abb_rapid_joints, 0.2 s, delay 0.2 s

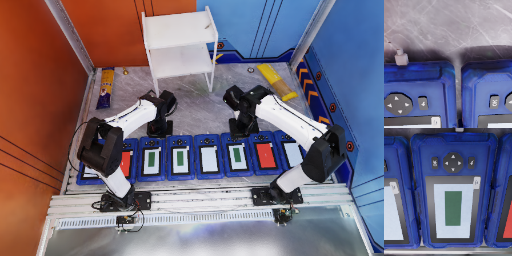R joints 36 87 75 -79 -1 35, 206 -157 154, -2 -1 -100, 0 -100 1, 0. L joints -30 97 67 -60 1 -26, 257 159 78, 1 0 -100, -4 -100 0, 0. Camera -179 48 912, 50 -2 -87, -4 -100 0
T_ROB_R: MoveAbsJ [35.5,86.9,74.6,-79.2,-0.8,34.9], vmax, fine, tool0;
T_ROB_R: g_MoveTo 0.0;
T_ROB_L: MoveAbsJ [-29.9,96.5,67.1,-59.5,0.6,-26.5], vmax, fine, tool0;
T_ROB_L: g_MoveTo 0.0;

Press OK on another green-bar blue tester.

T_ROB_L: MoveAbsJ [-36.6,102.4,74.7,-62.3,1.2,-37.2], vmax, fine, tool0;
